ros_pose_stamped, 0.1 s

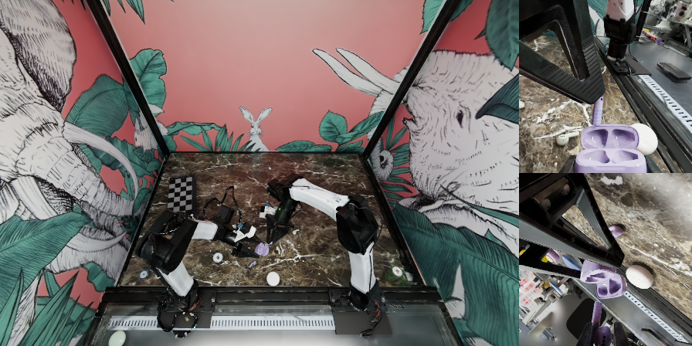R 174 7 129, -61 41 -67, 16 -77 -62, 14. L 159 54 81, -34 -92 -19, -94 30 18, 49. Camera -126 53 887, 63 -1 -77, 0 -100 0
right_pose: {position: {x: 0.1742, y: 0.0071, z: 0.1288}, orientation: {x: -0.897, y: -0.181, z: 0.284, w: 0.287}}
right_gripper: {position: 0.0137}
left_pose: {position: {x: 0.1585, y: 0.0537, z: 0.0808}, orientation: {x: 0.500, y: -0.589, z: 0.314, w: 0.552}}
left_gripper: {position: 0.0490}

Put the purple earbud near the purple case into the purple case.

right_pose: {position: {x: 0.1742, y: 0.0142, z: 0.1112}, orientation: {x: -0.883, y: -0.188, z: 0.317, w: 0.290}}
right_gripper: {position: 0.0100}
left_pose: {position: {x: 0.1586, y: 0.0536, z: 0.0809}, orientation: {x: 0.500, y: -0.589, z: 0.315, w: 0.552}}
left_gripper: {position: 0.0382}
